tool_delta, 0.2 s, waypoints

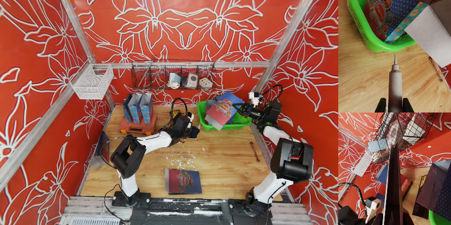R 367 591 584, -81 1 59, 35 82 46, 24. L 153 723 504, 71 53 47, 70 -56 -44, 17. Camera 881, -2 74 67, 100 2 0

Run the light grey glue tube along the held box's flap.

R499501500500500499496 L525517514498510502495
